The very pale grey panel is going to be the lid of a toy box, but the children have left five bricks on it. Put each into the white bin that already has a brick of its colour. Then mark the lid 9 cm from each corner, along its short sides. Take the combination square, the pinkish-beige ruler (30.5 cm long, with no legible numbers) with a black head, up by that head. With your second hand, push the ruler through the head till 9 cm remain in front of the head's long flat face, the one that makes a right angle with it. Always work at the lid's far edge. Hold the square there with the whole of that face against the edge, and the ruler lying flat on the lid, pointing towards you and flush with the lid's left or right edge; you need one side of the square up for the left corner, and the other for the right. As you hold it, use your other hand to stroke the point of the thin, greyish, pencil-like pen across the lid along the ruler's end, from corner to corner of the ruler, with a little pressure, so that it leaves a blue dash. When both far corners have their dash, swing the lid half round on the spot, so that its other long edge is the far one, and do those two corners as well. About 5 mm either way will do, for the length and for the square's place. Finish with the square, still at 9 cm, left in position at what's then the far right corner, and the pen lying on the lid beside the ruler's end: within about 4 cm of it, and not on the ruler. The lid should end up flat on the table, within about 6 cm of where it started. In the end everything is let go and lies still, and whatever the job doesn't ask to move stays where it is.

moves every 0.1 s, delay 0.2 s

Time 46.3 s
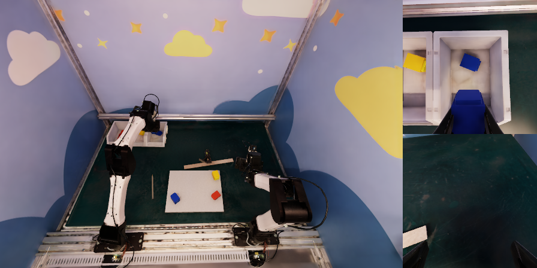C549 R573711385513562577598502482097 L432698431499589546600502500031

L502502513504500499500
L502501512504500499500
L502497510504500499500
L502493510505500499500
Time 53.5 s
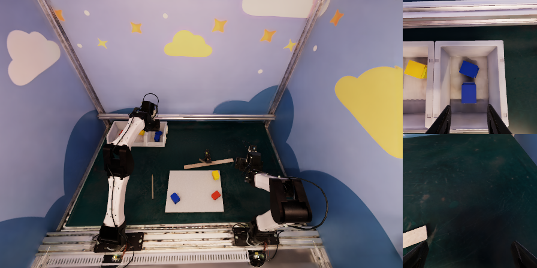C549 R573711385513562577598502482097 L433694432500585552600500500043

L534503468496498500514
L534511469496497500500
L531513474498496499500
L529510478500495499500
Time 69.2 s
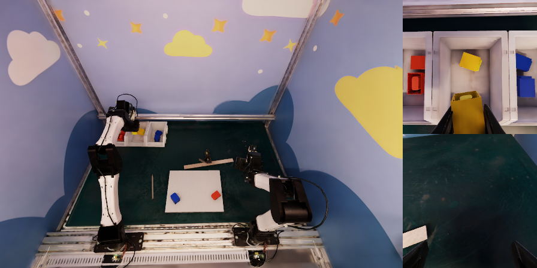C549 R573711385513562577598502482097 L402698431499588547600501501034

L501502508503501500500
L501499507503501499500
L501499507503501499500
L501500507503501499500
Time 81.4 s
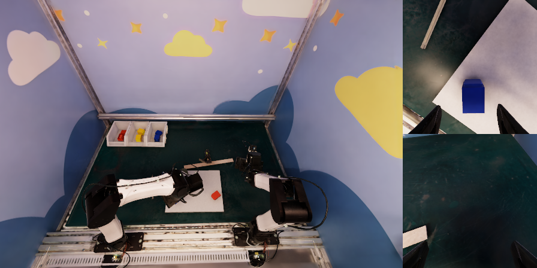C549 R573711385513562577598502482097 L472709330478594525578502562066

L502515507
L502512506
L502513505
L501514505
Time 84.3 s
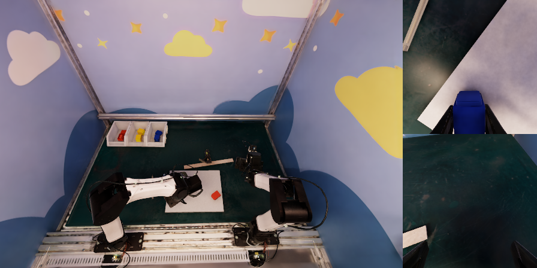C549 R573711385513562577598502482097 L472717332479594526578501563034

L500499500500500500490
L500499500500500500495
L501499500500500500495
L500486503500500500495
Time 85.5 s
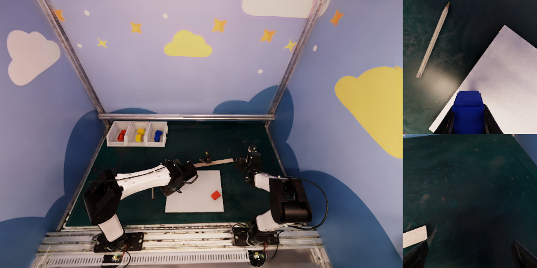C549 R573711385513562577598502482097 L464708344476593527581504559031

L493479550510514498500
L493479551511514498500
L493479552511514498500
L493478552511514499500
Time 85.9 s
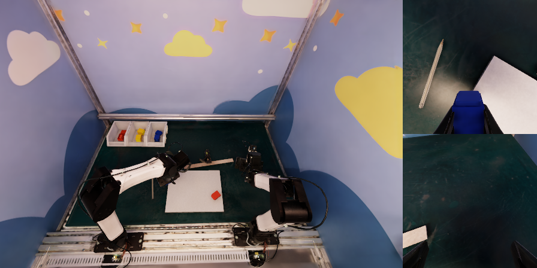C549 R573711385513562577598502482097 L459706356478592532586503550031

L494478553512513499500
L494479554512513499500
L494482554511513499500
L494484554510513499500
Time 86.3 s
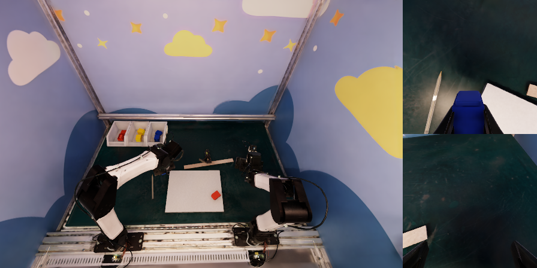C549 R573711385513562577598502482097 L454702367480590538590502543031

L495485554510514499500
L496485554510514498500
L497484555510514498500
L497483556511514498500
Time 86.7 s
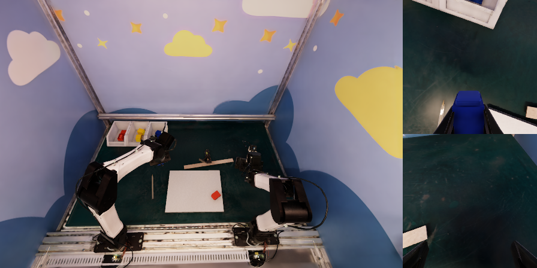C549 R573711385513562577598502482097 L447700380481588543594503535031

L498482556511514498500
L497481556512514498500
L497480557512514497500
L496480557512514497500
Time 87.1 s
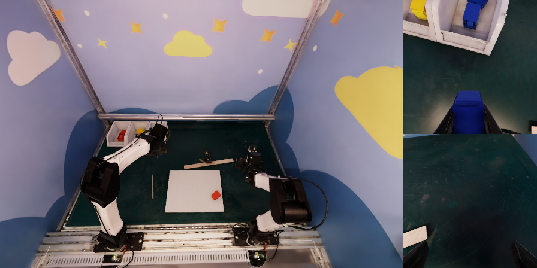C549 R573711385513562577598502482097 L442698393484587548597503526031

L496479557513514497500
L496478557513514498500
L496478557513514498500
L501479545512511498500
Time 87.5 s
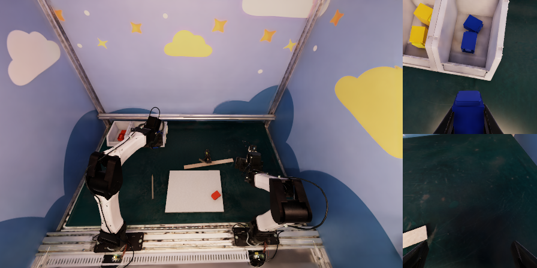C549 R573711385513562577598502482097 L437696406489585552599503516031

L501481541512510498500
L502482538512510498500
L501481540512509497500
L500482536511507497500
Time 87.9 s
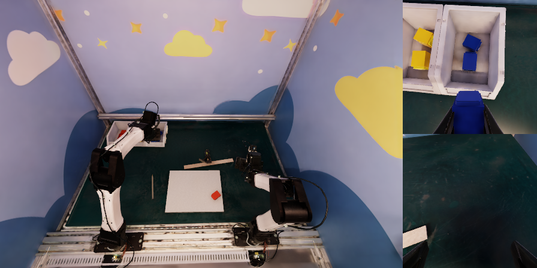C549 R573711385513562577598502482097 L434695416493583555600503508031

L502486530511506497500
L505491525511506497500
L506494522510505497500
L505495523510504497500
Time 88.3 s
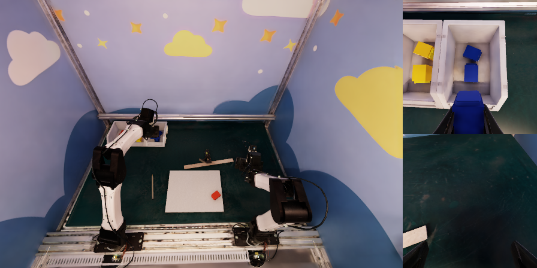C549 R573711385513562577598502482097 L432695421495582557600503504031

L503498521509503497500
L503499521509503497500
L503498521510503497500
L503497520510503497500
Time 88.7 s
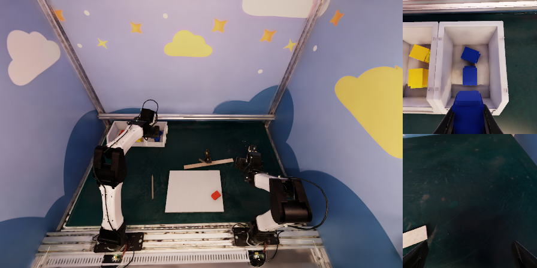C549 R573711385513562577598502482097 L433697423497582557600503501031

L504496518509503497500
L504494517509502497500
L504493516509502497500
L504492515509502497500
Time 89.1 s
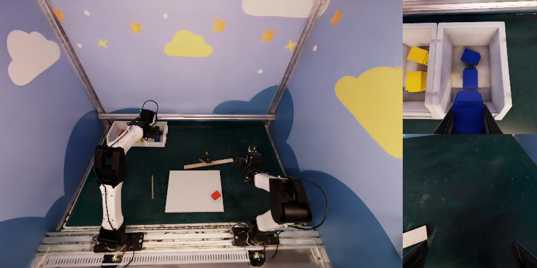C549 R573711385513562577598502482097 L432698424498581558600503501031

L504492515508502498500
L503491514508502498500
L503491513507501498500
L502492510506500499500
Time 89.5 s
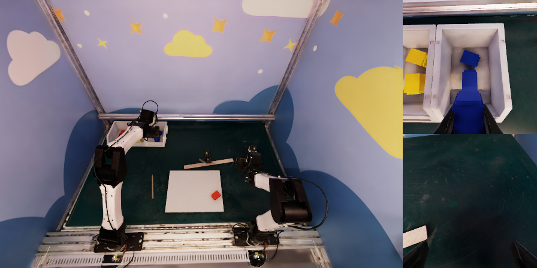C549 R573711385513562577598502482097 L433698425499580561600502500031

L501495506503500499500
L501498503
hold
hold
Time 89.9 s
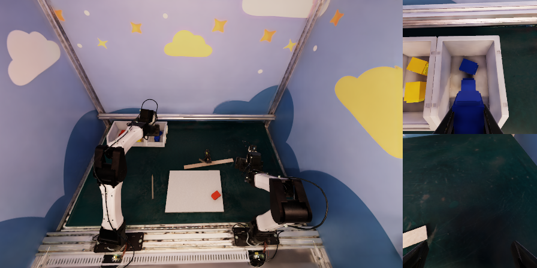C549 R573711385513562577598502482097 L433696428500577564600501499031

hold
L500498500
hold
L500498500
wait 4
L499508500
L499517499
L499518499
L499524498
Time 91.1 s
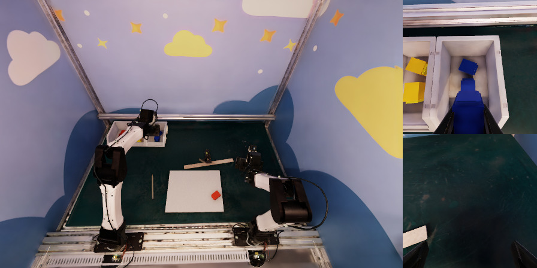C549 R573711385513562577598502482097 L433697428500577564600501499031

L499524499
L499522500
L499520500
L499515500
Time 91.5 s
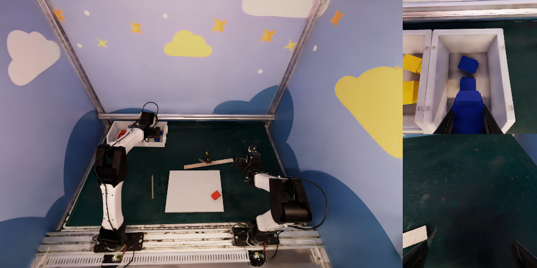C549 R573711385513562577598502482097 L433702428500577564600501499031

L499513500
L499513499
L499516499
L499518498
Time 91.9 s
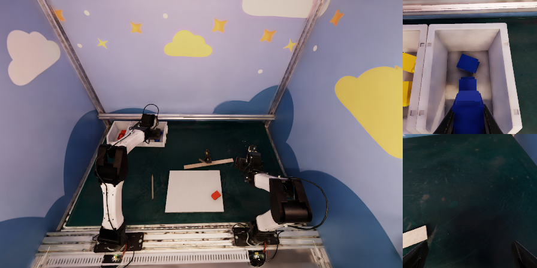C549 R573711385513562577598502482097 L433704428500576564600501499031

L499517498
L499513497
L499509498
L499507498500500500514
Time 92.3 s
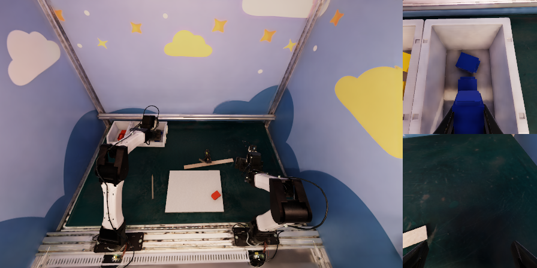C549 R573711385513562577598502482097 L433707428500577564600501499031

L499507498500500500512
L499508497500500500508
L499507497
L499504498
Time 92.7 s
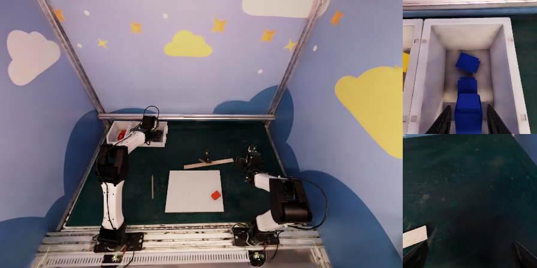C549 R573711385513562577598502482097 L433708428500576565600501499043

hold
hold
hold
hold
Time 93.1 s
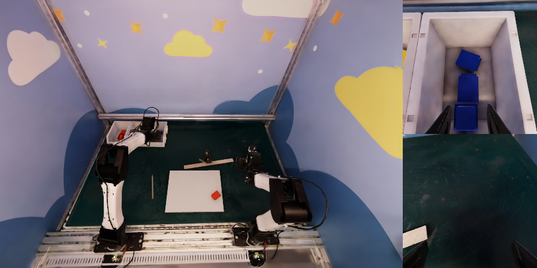C549 R573711385513562577598502482097 L433709428500576564600501499043

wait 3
L500485499
L500471499
L501458499
L501443500
L507440494501502500500
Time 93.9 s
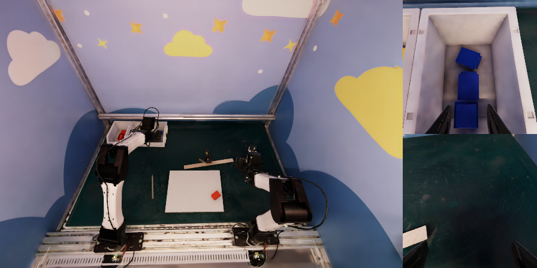C549 R573711385513562577598502482097 L433709427500578563600501499043

L513442484500504501500
L522454473499507501524
L529465467499509502524
L536477463498511502513
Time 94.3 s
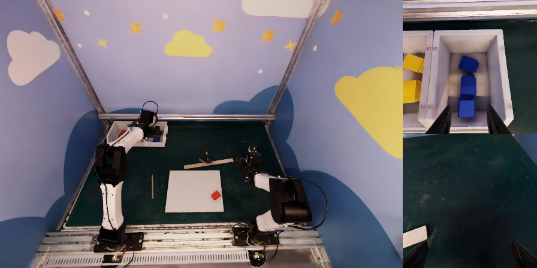C549 R573711385513562577598502482097 L433697426500578562600501499053

L537488460497512503500
L534493461496511503500
L532492463497511503500
L531489464498511502500
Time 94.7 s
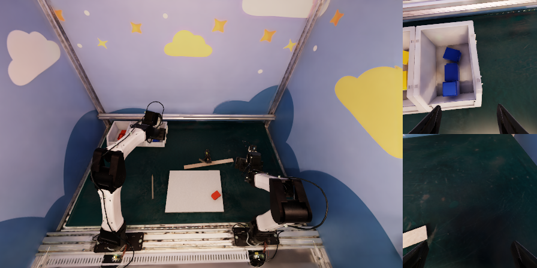C549 R573711385513562577598502482097 L445695416506580559599502488066

L532487464499511502500
L532487464499511502500
L532488464499511502500
L531490463498511502500
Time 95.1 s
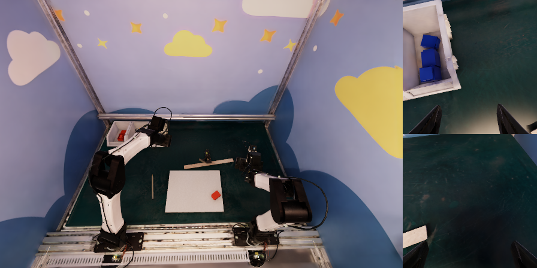C549 R573711385513562577598502482097 L453696407510582556598503479066

L530492463497511502500
L530492463497510502500
L530492462498510502500
L529493461497510503500
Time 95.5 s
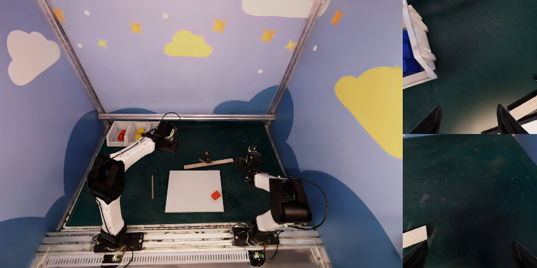C549 R573711385513562577598502482097 L465696397515584552594504467066

L529492461497510502500
L528492463497510502500
L526493462497509502500
L526494462497509502500
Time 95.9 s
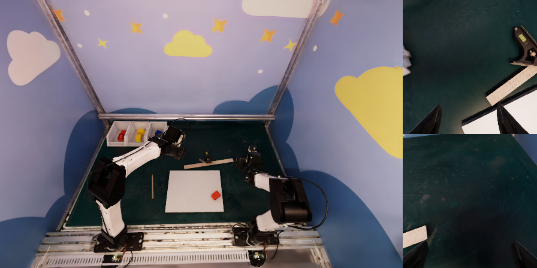C549 R573711385513562577598502482097 L476697386520586547589504455066

L526494461497509502500
L526494462497508502500
L526494462497508503500
L525494462497508503500
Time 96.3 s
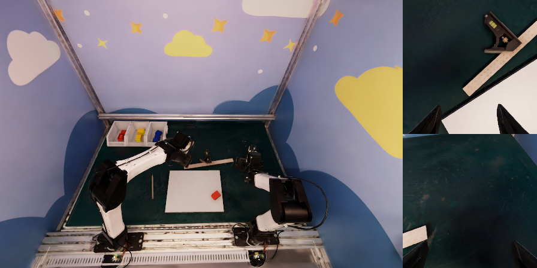C549 R573711385513562577598502482097 L487699376523588542584504445066

L525494463497508503500
L525494465497507503500
L526494467497507503500
L527494468497507502500
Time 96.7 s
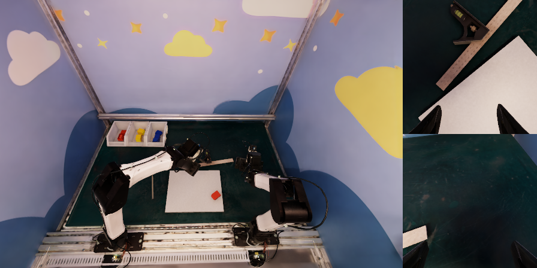C549 R573711385513562577598502482097 L496700365526590536577503436066

L527497468497507503500
L526503467496508504500
L527504466495508505500
L527504466495508505500
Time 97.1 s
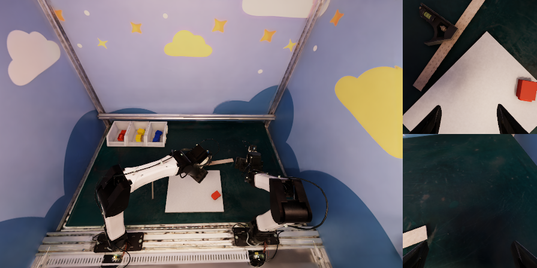C549 R573711385513562577598502482097 L506699355529590532570502429066

L527502467495508504500
L517501475496505503500
L514501477496504504500
L513501479497504504500
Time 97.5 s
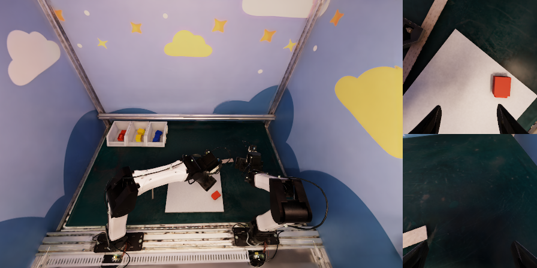C549 R573711385513562577598502482097 L515700347530592527564502423066

L514501480497504503500
L510501482497503503500
L507504484497503503500
L506505487498502503500
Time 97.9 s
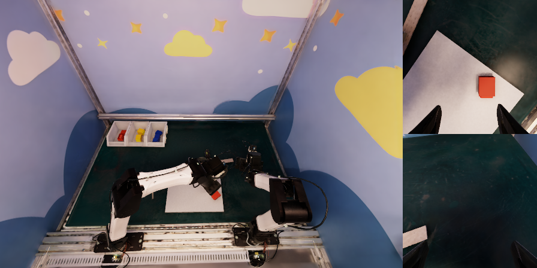C549 R573711385513562577598502482097 L520701342530592524560501420066

L505506489498502503500
L505506490498502503500
L505505490498502502500
L506504491
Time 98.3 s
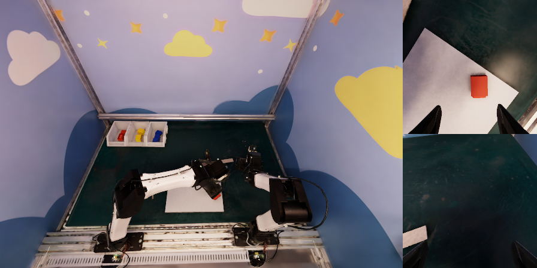C549 R573711385513562577598502482097 L522703339529593521558501419066

L507504491
L506503492
L505501494
L503500496
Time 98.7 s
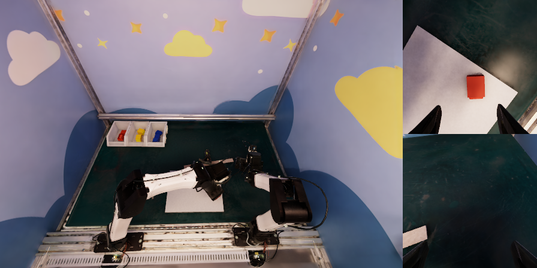C549 R573711385513562577598502482097 L523705337528594520557501418066

L503499496
L502499496
L502499496
L502499497
L501499497
L499500498
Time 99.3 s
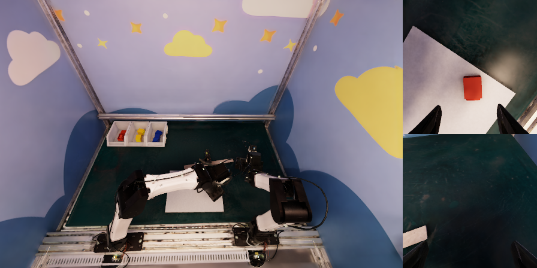C549 R573711385513562577598502482097 L524705337529594520557500418066

L497501498
L497501499
hold
hold
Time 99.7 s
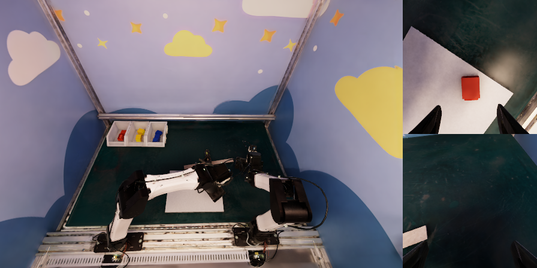C549 R573711385513562577598502482097 L524705336528594520557500418066

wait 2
L504510501500499500500
L507519502500497500500
L508520503500497500500
L508521503
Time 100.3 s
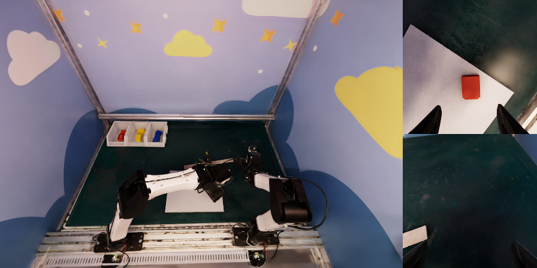C549 R573711385513562577598502482097 L524707336527594519558500418066

L506517504
L506515504502498498500
L504516504
L501515503
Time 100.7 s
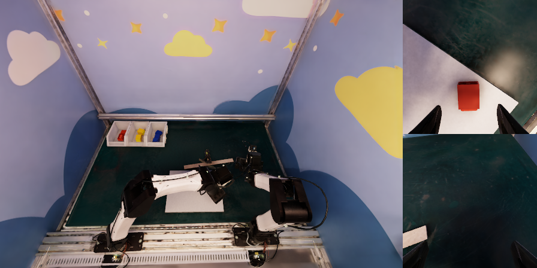C549 R573711385513562577598502482097 L526711336527594519559499419066

L500515502
L500514502
L500515503
L500516503
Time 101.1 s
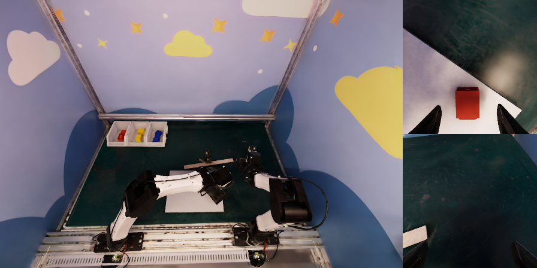C549 R573711385513562577598502482097 L527714337528594519560499420066

L499514502
L499511502
L498508502
L498507502
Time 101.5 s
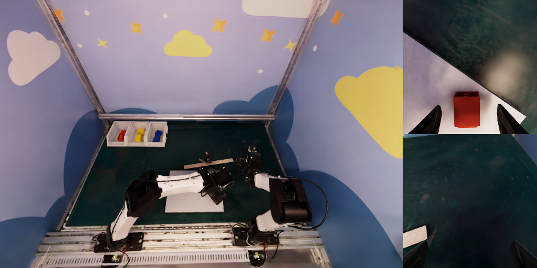C549 R573711385513562577598502482097 L527717337527594519560499420066

L497507502
L497507502
L497506502
L499503502
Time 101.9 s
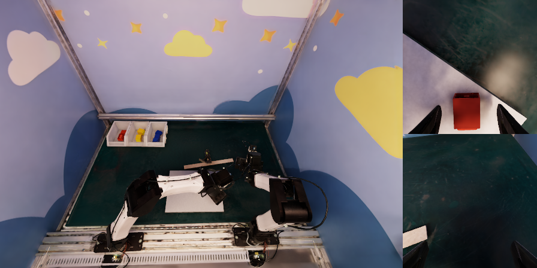C549 R573711385513562577598502482097 L527718337528594520560499420066

L500501501
hold
hold
hold
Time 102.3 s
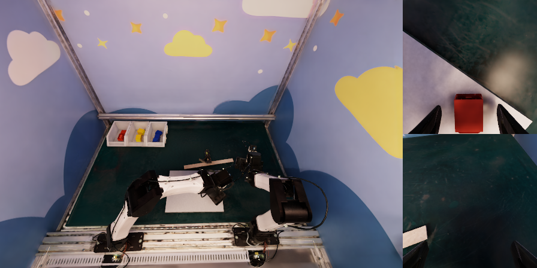C549 R573711385513562577598502482097 L527718337527594520560500420066

hold
L500500499500500500495
L500500499500500500495
L500500500500500500490
L499500500500500500490
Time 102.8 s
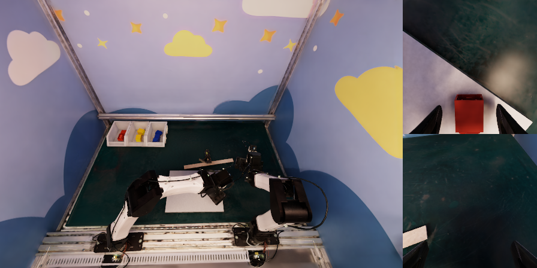C549 R573711385513562577598502482097 L527718337527594521560500420062

L499500500500500500490
L500500500500500500490
L500499501500500500490
L500499501500500500490
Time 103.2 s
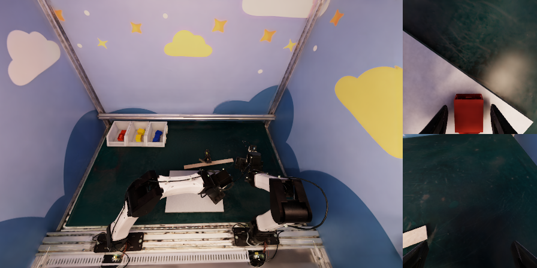C549 R573711385513562577598502482097 L527719337527594521560500420049

L501499501500500500490
L501499500500501500490
L501499500500501500490
L501499500500501500490
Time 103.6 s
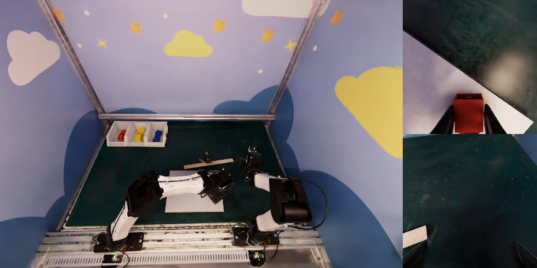C549 R573711385513562577598502482097 L526719337527594521560500420034

L501499500500500500490
L501499500500500500495
L501499500500500500495
L499485502500500500495
